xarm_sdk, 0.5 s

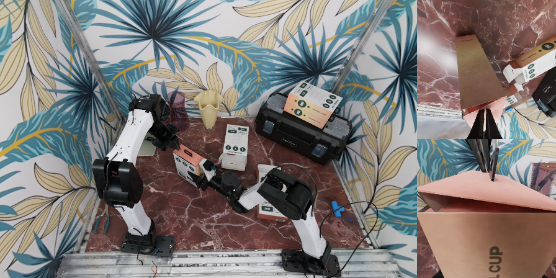R 290 159 116, 51 86 -2, 86 -51 -1, 56. L 326 231 211, 6 -41 -91, 82 -51 28, 2. Camera -135 55 883, 61 6 -79, 10 -100 0
right.set_servo_cartesian([290.3, 159.1, 115.9, -160.0, -88.6, 39.4])
right.set_gripper_position(527)
left.set_servo_cartesian([326.2, 231.0, 211.2, 162.8, 17.3, 53.0])
left.set_gripper_position(15)

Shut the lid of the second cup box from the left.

right.set_servo_cartesian([290.3, 159.2, 115.8, -159.9, -88.6, 39.2])
right.set_gripper_position(517)
left.set_servo_cartesian([321.9, 230.2, 201.1, 164.3, 16.6, 53.9])
left.set_gripper_position(11)
